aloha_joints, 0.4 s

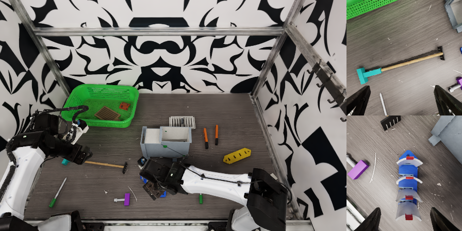R joints 66 87 59 -37 8 16, 162 5 96, 29 31 -91, 74 -67 0, 66. L joints 9 69 63 -62 13 33, 265 305 174, 38 -18 -91, -43 -90 0, 88. Camera -108 -57 884, 62 -1 -79, -1 -100 1
[0.159, 1.211, 1.104, -1.074, 0.233, 0.568, 0.98, 1.152, 1.518, 1.023, -0.653, 0.143, 0.288, 0.73]

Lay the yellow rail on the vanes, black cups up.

[0.159, 1.211, 1.104, -1.074, 0.233, 0.568, 0.98, 1.018, 1.490, 1.190, -0.972, 0.230, 0.408, 0.74]
